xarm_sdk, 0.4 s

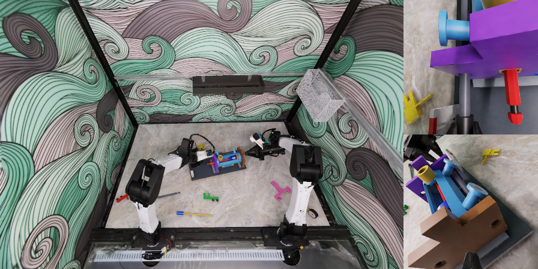R 413 -192 85, 7 91 -40, 87 -26 -42, 0. L 397 68 64, 39 -58 -71, -92 -20 -34, 15. Camera -114 61 905, 64 1 -77, -1 -100 -2
right.set_servo_cartesian([413.0, -192.3, 85.4, -134.2, -54.5, 33.7])
right.set_gripper_position(0)
left.set_servo_cartesian([396.5, 68.4, 64.3, -154.3, -37.5, -94.1])
left.set_gripper_position(139)

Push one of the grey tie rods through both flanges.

right.set_servo_cartesian([407.0, -189.9, 75.0, -127.3, -54.2, 28.8])
left.set_servo_cartesian([396.4, 68.4, 64.5, -154.3, -37.6, -94.1])
left.set_gripper_position(0)
